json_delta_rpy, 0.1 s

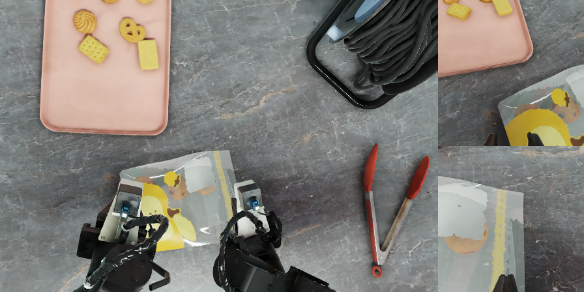R 252 6 34, 68 13 -72, 22 -97 3, 2. L 262 200 109, 73 -17 -66, -23 -97 -1, 24. Camera 293 209 854, 8 -21 -98, -1 -98 20

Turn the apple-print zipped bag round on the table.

{"right": {"position": {"x": -1.0, "y": -0.2, "z": -0.6}, "rotation": {"roll": 0.0, "pitch": 0.0, "yaw": -1.0}, "grip": 0.00}, "left": {"position": {"x": -1.2, "y": -2.7, "z": -0.2}, "rotation": {"roll": -0.1, "pitch": 0.5, "yaw": -0.3}, "grip": 0.24}}
